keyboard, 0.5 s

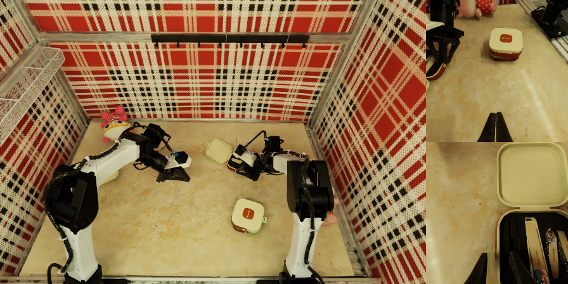R 123 851 567, -66 68 31, 44 2 90, 24. L -90 733 448, 79 57 -20, -25 -1 -97, 0. Camera 883, 1 76 64, 100 -1 0

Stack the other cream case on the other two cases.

R> x24 L> d9 f13 s2
